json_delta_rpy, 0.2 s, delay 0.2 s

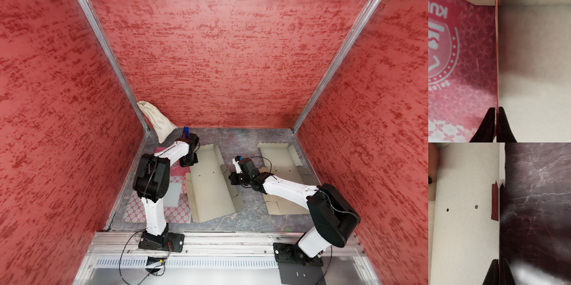R 318 -6 55, 37 52 -77, 30 -85 -43, 2. L 391 252 37, 13 14 -98, 34 -94 -8, 2. Camera -43 67 800, 63 4 -77, 8 -100 1

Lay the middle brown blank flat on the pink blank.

{"right": {"position": {"x": 0.0, "y": 0.3, "z": 6.0}, "grip": 0.00}, "left": {"position": {"x": -0.1, "y": 0.8, "z": 5.8}, "grip": 0.00}}
